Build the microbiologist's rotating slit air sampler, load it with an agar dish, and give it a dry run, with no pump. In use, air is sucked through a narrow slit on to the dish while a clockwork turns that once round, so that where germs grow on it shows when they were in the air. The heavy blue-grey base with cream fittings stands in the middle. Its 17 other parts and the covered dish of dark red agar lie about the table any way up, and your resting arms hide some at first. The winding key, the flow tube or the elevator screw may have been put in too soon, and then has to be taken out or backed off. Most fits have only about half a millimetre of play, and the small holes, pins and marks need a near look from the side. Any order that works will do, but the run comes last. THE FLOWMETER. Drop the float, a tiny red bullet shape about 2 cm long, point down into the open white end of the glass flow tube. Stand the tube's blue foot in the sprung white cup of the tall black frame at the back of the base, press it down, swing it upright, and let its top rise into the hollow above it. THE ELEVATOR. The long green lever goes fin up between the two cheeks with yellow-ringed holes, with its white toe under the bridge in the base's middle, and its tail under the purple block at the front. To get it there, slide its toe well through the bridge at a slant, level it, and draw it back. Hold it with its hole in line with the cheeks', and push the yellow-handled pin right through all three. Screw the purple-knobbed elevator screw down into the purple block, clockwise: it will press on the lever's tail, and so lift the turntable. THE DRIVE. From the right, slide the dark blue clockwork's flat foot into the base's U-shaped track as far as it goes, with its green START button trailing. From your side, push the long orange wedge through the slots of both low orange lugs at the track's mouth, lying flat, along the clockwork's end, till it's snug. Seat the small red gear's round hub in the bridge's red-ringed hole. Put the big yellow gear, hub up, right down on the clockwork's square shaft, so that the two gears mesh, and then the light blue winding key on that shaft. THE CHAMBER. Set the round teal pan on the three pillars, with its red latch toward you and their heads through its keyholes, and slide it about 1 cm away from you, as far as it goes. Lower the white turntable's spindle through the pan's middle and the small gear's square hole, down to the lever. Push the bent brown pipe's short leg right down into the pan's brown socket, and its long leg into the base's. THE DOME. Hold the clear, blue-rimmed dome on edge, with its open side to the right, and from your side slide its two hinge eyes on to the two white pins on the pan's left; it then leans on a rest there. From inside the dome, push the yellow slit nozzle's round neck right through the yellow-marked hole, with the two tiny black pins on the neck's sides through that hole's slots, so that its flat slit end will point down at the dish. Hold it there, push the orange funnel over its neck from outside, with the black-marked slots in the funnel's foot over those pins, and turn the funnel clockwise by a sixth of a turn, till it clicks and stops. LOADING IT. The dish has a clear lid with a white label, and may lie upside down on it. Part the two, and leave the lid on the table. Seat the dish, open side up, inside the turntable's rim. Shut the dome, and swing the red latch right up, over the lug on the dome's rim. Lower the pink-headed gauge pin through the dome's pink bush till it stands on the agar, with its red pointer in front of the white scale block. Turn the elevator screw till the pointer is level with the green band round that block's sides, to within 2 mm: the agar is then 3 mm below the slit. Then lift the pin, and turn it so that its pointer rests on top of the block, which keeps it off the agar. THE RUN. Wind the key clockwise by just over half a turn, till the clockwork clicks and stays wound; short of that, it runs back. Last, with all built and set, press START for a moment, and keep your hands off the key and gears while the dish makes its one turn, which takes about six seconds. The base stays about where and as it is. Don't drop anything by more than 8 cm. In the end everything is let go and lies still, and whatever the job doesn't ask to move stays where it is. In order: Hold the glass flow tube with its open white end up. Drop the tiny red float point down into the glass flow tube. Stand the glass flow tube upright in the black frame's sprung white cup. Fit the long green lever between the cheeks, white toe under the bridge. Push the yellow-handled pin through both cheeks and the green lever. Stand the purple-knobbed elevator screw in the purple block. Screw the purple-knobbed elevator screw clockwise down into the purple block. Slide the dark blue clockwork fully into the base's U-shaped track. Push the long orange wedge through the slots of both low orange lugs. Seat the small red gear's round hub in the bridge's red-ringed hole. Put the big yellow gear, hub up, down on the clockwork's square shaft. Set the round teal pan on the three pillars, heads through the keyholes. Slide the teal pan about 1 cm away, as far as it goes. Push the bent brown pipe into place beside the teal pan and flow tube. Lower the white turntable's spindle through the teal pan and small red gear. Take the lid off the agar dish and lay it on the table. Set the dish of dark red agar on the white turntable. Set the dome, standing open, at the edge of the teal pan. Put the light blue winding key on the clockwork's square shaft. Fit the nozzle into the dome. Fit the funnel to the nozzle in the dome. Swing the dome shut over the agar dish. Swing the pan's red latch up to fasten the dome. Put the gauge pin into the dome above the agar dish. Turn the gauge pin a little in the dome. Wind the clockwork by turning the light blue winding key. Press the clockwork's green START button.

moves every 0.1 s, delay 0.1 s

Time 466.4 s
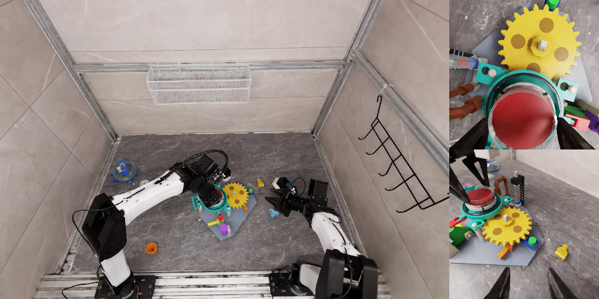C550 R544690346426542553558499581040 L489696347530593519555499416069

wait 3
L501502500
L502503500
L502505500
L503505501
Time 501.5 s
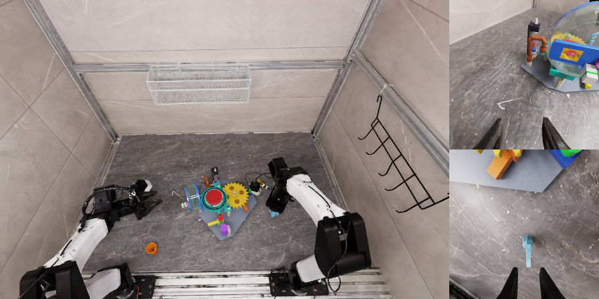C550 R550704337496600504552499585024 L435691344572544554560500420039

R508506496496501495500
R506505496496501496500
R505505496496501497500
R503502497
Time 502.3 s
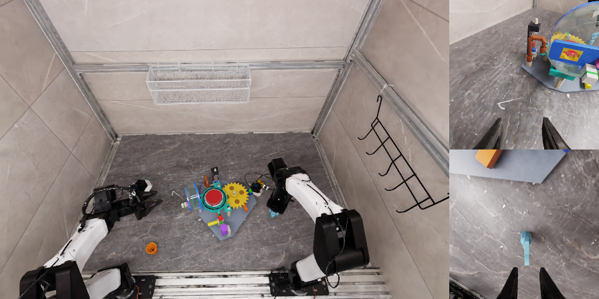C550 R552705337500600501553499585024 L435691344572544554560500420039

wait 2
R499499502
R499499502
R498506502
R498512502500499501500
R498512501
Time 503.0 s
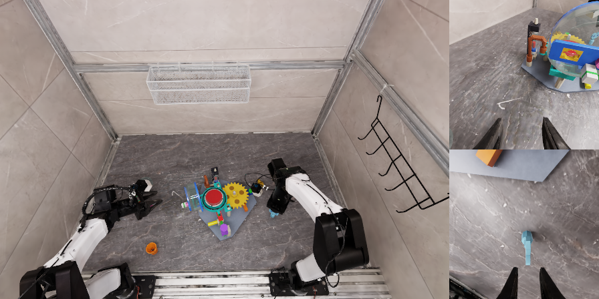C550 R552706336501600500553500585024 L435691344572544554560500420039

R498516500
R498516499
R498517499
R498515500
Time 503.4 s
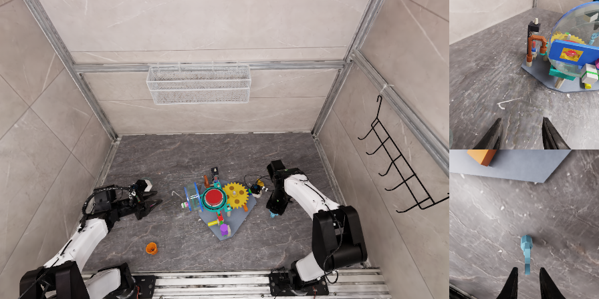C550 R552709337501600500553500585024 L435691344572544554560500420039

R497513501
R497513501
R498513500
R498514499
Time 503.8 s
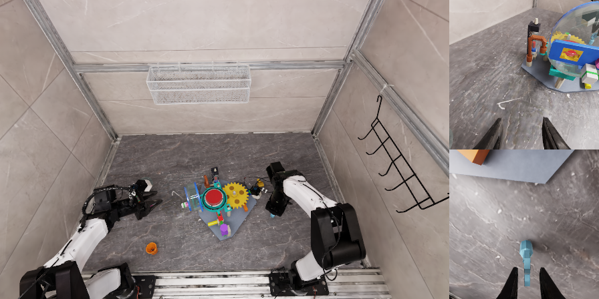C550 R552712337501600500553499585024 L435691344572544554560500420039

R498510499
R498507499
R498505499
R498505498
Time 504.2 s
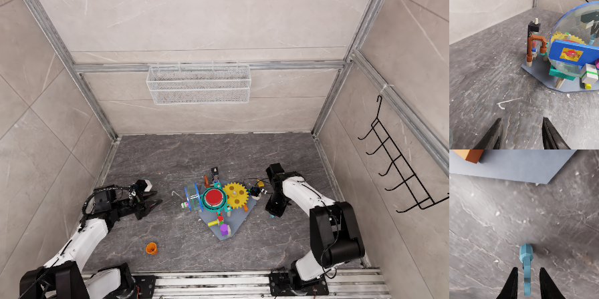C550 R552714337501600500553499585024 L435691344572544554560500420039

R498505497
R498505497
R498504498
R498502499
hold
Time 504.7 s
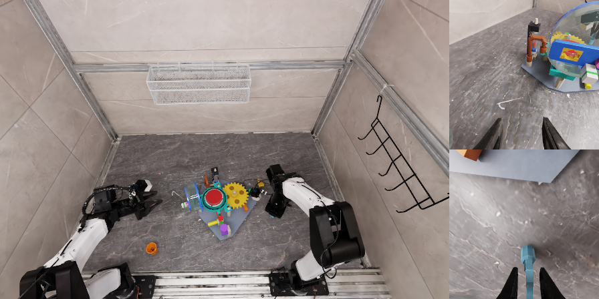C550 R552715337501600500553500585024 L435691344572544554560500420039

hold
hold
hold
R500499500500499499476
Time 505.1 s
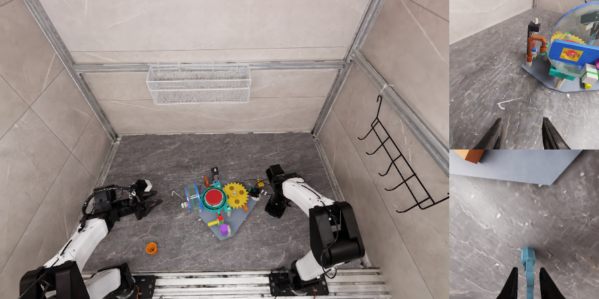C550 R552716337500600500553500585024 L435691344572544554560500420039

R500499500500500499476
R501499500500500499492
R501499500500500499492
R501499500500500499492
R501499500
R501499501
R501499500
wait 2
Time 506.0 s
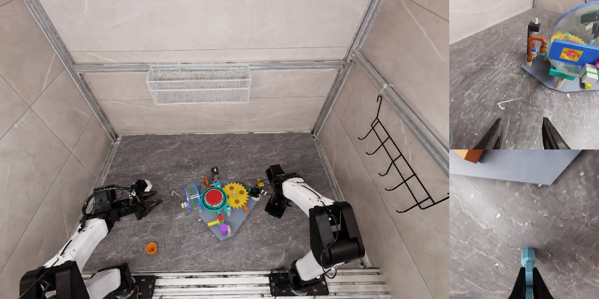C550 R552716337500600500553500585009 L435691344572544554560500420039

hold
R502492490495498499492
R503484481491497499492
R496469488492487499492
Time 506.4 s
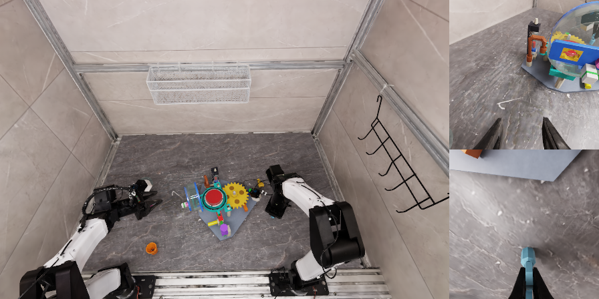C550 R552715335501600498553501585009 L435691344572544554560500420039

R488457500496477501492
R474451514499466502492
R465452520499459502492
R459460519497455501492
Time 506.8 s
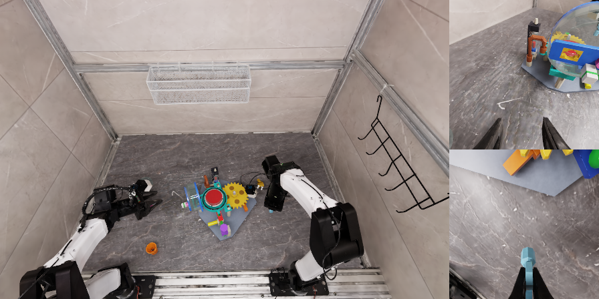C550 R546702339501600498532502595009 L435691344572544554560500420039

R458468517495454500492
R459473513495454500492
R459474512495454500492
R457478512497454500492
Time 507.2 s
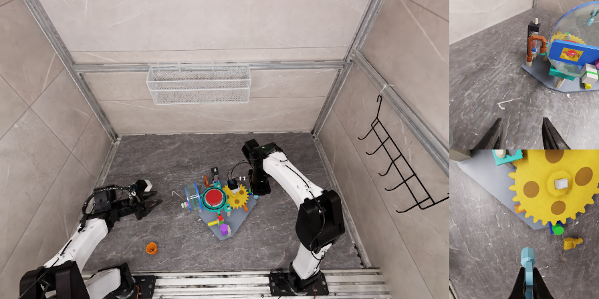C550 R530690348501600499487501599009 L435691344572544554560500420039

R456481512498455500492
R455495518503464502492
R455507525507474504492
R476521511502485501492
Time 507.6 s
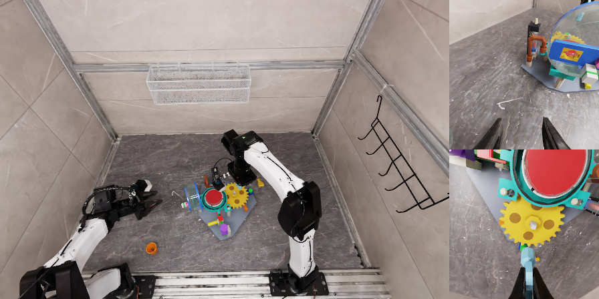C550 R514684354499600502448498585009 L435691344572544554560500420039

R492529500497492499492
R501522496496496499492
R502514497497498499492
R499506502
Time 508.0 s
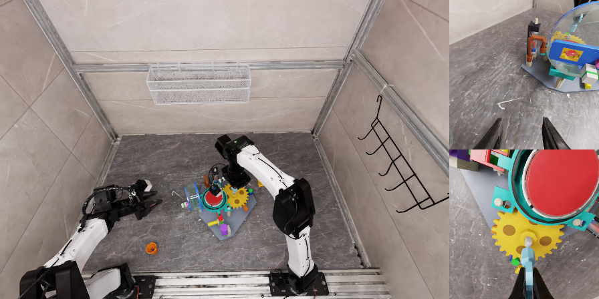C550 R511691354500600500440500580009 L435691344572544554560500420039

R499505502
R500504502
R500505501
R500504501
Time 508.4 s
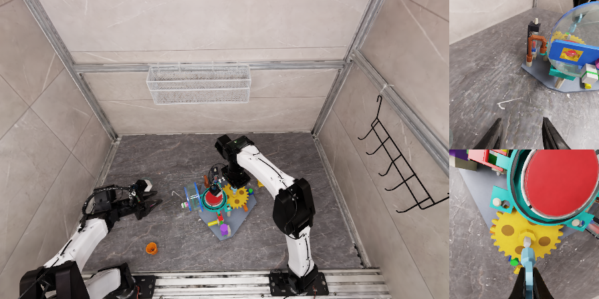C550 R510691354500600501439499580009 L435691344572544554560500420039

R500504500
R500503500
R499503499
R499502499
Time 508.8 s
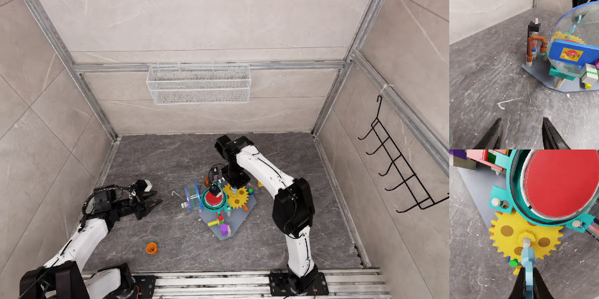C550 R510692355500600501439499579009 L435691344572544554560500420039

hold
hold
hold
hold
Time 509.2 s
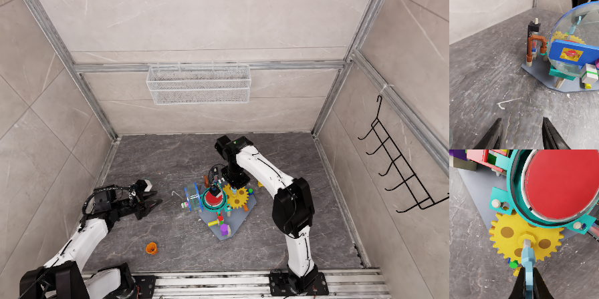C550 R510692354500600500439500579009 L435691344572544554560500420039

R501501500
R501502500
R501504500
R502504501
R501503501
R501503502
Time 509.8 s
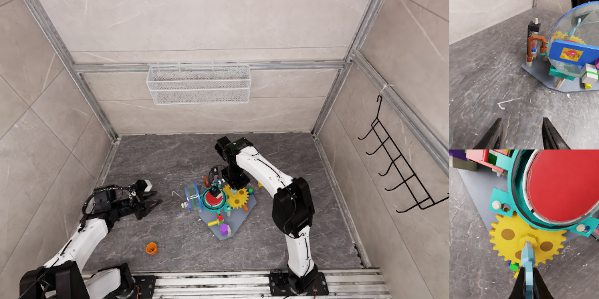C550 R510694354500600499439501579009 L435691344572544554560500420039

R501503502
R501503501
R501501501
hold
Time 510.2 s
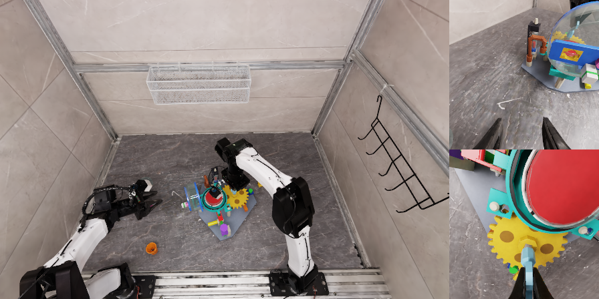C550 R510695354500600499439500579009 L435691344572544554560500420039

R501498501
R501498501
R501498501
R501498501
R501498501
R501498501
R501498501
R501498501
R501498500
R501498500
R501498500
R501498501
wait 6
R501501500
R501504500
R501506500
R501507500
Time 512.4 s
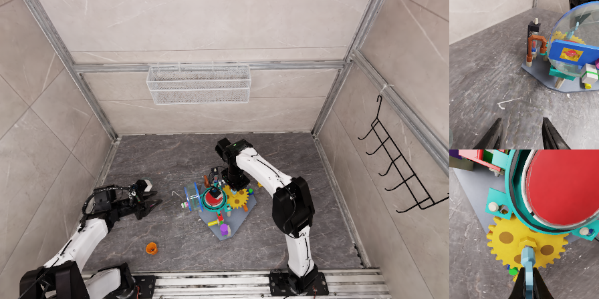C550 R510696354499600499439500579009 L435691344572544554560500420039

R501507501
R501507501
R501505500
R501505501
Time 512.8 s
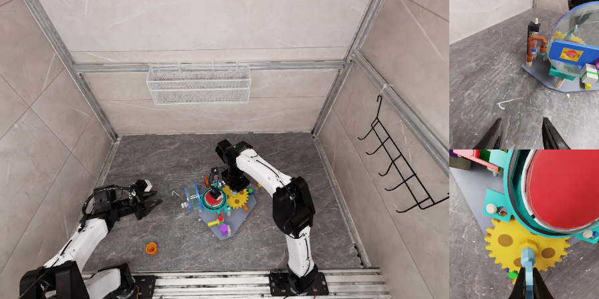C550 R510698354499600500439500579009 L435691344572544554560500420039

R501505501
R501505501
R500505501
R501505501
R501505500
R501505500
R500505500
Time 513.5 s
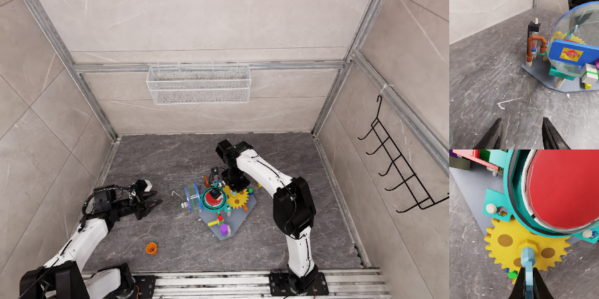C550 R510698354499600500439499579009 L435691344572544554560500420039

R500505500
R501505499
R500503499
R500502499
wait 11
R500501500500500500520
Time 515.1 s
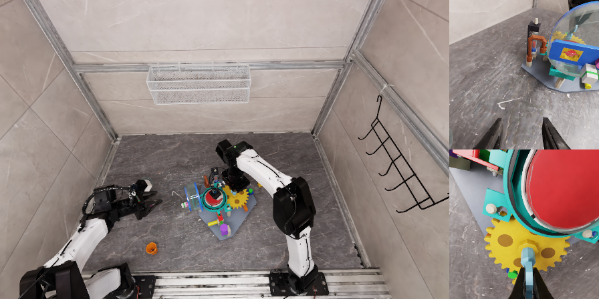C550 R510698354499600500439499579009 L435691344572544554560500420039

R500501500500500500520
R500501500500500500515
R499498500
R499496500
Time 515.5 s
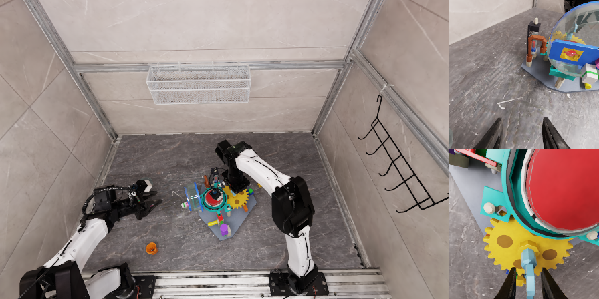C550 R511699354500600499439501579027 L435691344572544554560500420039

R499496499
R499497499
R499497499
R499497499
R500497499
R500497499
R500497499
R500497499
R500497499
R500497499
R500497499
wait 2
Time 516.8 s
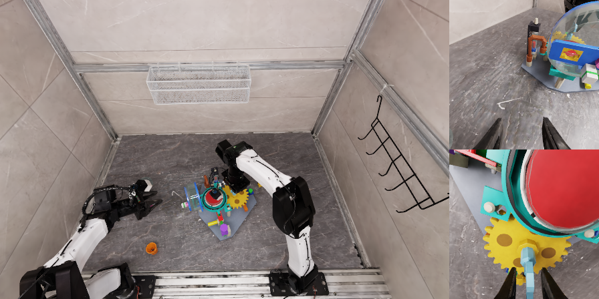C550 R511698355500600500439500579027 L435691344572544554560500420039

hold
hold
R499495499 L496511491485490500518
R499489500 L491522483470479500518
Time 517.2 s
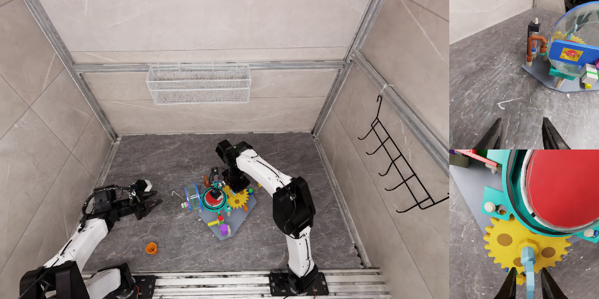C550 R511698354500600500439499579027 L435691344572544554560499420044

R500481499 L488524473462471501509
R500474499 L487523467459467502500
R494464504505512512500 L488520464459465503500
R489455509511523524500 L488517464459464504500
